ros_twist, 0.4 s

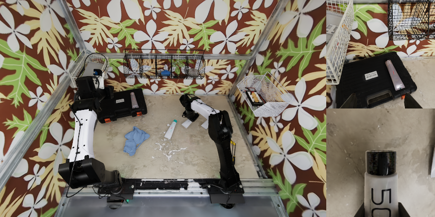R 449 -176 43, 17 -26 -95, -73 -68 6, 33. L 427 356 379, 90 -4 -43, -4 -100 0, 57. Camera -126 51 886, 63 -1 -78, 0 -100 1

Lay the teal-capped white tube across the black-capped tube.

right_twist: {linear: {x: -0.125, y: -0.121, z: 0.019}, angular: {x: 0.00, y: 0.08, z: 1.36}}
right_gripper: {position: 0.028}
left_twist: {linear: {x: -0.052, y: -0.235, z: -0.158}, angular: {x: 0.09, y: 0.51, z: -0.35}}
left_gripper: {position: 0.056}
